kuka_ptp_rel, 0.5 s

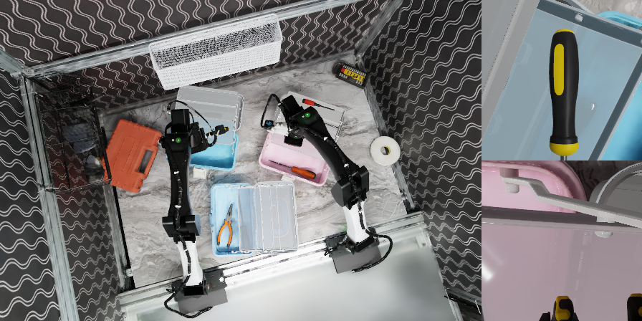R joints 16 134 124 -78 1 -44, 448 -183 88, 4 -1 -100, 86 -51 4, 11. L joints -12 142 143 -73 17 76, 525 148 132, 24 -34 -91, -97 -5 -24, 3. Camera 212 85 1246, 17 -4 -98, -26 -97 0

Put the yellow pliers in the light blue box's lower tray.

R: PTP_REL {A1 1.11, A2 -1.20, A3 1.83, A4 -4.17, A5 -1.33, A6 1.17}
R: GRIP(0.0)
L: PTP_REL {A1 0.06, A2 0.85, A3 2.60, A4 -1.76, A5 0.24, A6 -0.39}
L: GRIP(0.0)
